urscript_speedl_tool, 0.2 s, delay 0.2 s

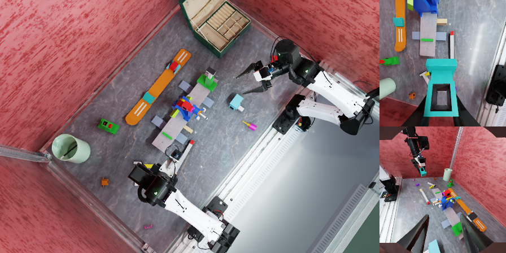R 200 1023 370, -90 24 -36, -41 -19 89, 55. L -90 1113 58, 4 94 35, 85 15 -51, 30. Camera 1323, 0 98 20, 100 0 0

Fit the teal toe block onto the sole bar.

speedl(in_tool([0.040, -0.023, 0.002, 0.15, 0.24, -0.32]), a=5) # right
rq_move(96) # right
speedl(in_tool([0.100, 0.017, -0.001, 0.09, 0.36, 0.17]), a=5) # left
rq_move(255) # left
